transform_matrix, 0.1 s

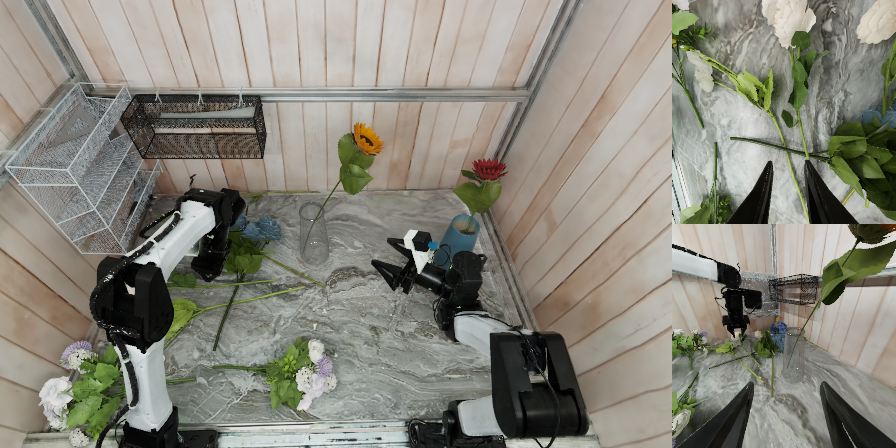R 345 -168 226, 58 82 -1, 82 -58 -1, 70. L 364 258 127, -6 31 -95, 99 -13 -10, 30. Camera -117 -42 901, 63 -2 -77, -3 -100 0
right matrix: 0.015 0.816 0.578 0.345 -0.003 -0.578 0.816 -0.168 1.000 -0.014 -0.007 0.226; gripper: 0.070
left matrix: 0.156 0.986 -0.057 0.364 0.942 -0.131 0.310 0.258 0.298 -0.102 -0.949 0.127; gripper: 0.030

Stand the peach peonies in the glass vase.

right matrix: 0.014 0.816 0.578 0.345 -0.002 -0.578 0.816 -0.168 1.000 -0.013 -0.006 0.226
left matrix: 0.101 0.995 0.019 0.378 0.928 -0.102 0.359 0.283 0.359 -0.019 -0.933 0.105
